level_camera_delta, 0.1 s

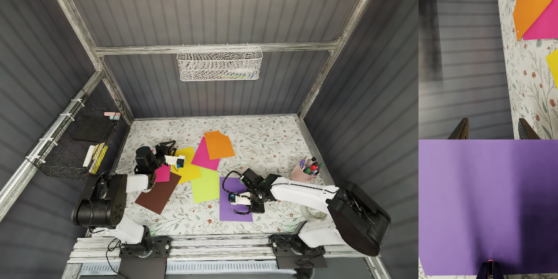R 162 805 237, -14 99 1, 7 0 100, 6. L -200 678 494, 48 23 84, -9 97 -22, 47. Camera 821, -2 79 62, 100 3 0

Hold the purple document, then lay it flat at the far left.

R497459512500499500495 L532504475504523496499
